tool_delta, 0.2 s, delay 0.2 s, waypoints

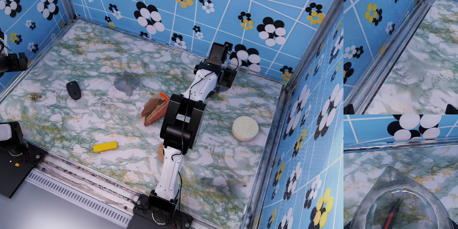R 195 858 733, 34 72 61, 88 0 -48, 82. L -620 822 765, -8 65 75, 99 1 10, 93. Camera 1011, 0 85 53, 100 0 0

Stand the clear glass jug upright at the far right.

R498547498499503502493 L500500500500500500500
